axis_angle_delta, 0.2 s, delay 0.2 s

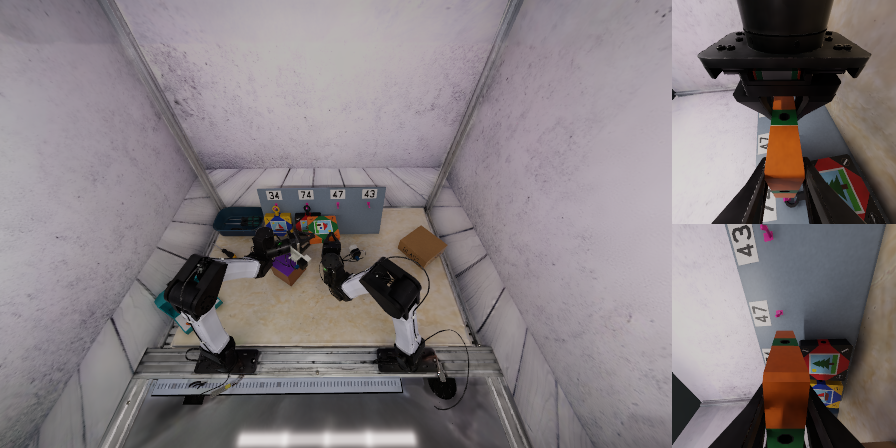R 407 -44 181, 100 3 0, -1 13 -99, 30. L 395 35 192, 44 -89 -12, -2 12 -99, 30. Camera -142 -67 893, 66 0 -75, 0 -100 0

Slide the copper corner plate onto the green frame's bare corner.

right position: 0.1 -0.2 -0.1; rotation: -0.57 0.54 -0.62 0.4; gripper: 0.0
left position: 0.4 -0.1 -0.1; rotation: -0.18 -0.37 0.91 0.6; gripper: 2.3
